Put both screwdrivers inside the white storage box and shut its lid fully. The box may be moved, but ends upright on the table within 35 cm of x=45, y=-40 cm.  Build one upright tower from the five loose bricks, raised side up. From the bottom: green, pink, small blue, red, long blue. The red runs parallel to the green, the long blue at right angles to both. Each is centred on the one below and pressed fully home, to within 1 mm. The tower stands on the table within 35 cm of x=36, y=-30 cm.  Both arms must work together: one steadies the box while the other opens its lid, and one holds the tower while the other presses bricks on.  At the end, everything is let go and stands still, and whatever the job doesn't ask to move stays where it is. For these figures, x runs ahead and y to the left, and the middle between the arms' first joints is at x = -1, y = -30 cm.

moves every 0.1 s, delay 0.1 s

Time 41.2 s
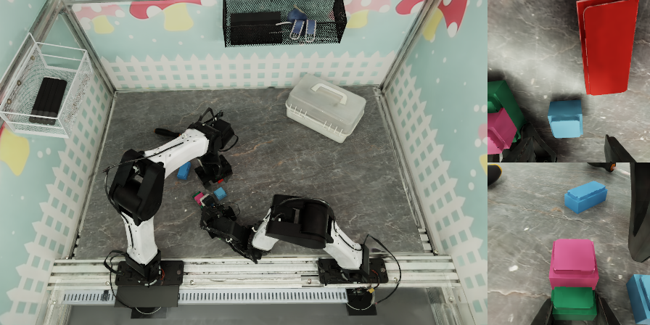C560 R466730346441536572577499564030 L477722361508599488585500552054

L502517495
L502518495
L502515495
L501513496
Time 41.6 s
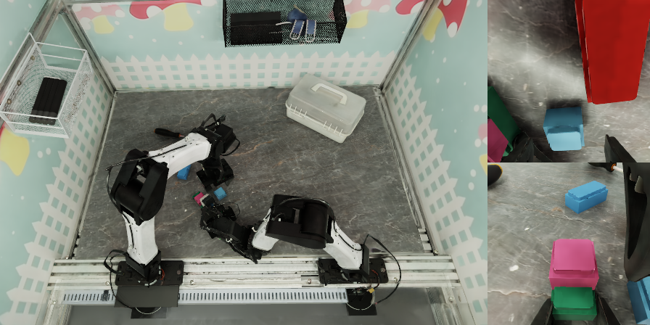C560 R466730346441536572577499564030 L477726360507599488586500551054

L501512496
L501513496
L501514495
L501512495
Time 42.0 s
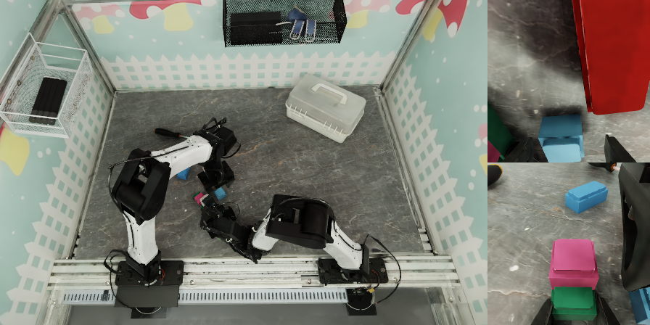C560 R466730346441536572577499564030 L478729359508599488586500551054

L500509495
L500506496
L499505496
L499505496
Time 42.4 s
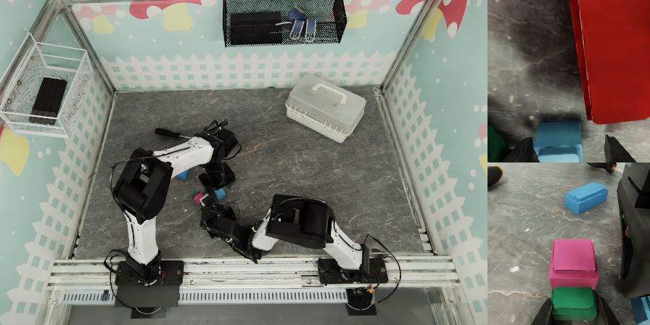C560 R466730346441536572577499564030 L478730359508599489586499551054

L498505495
L498504496
L499503497
hold
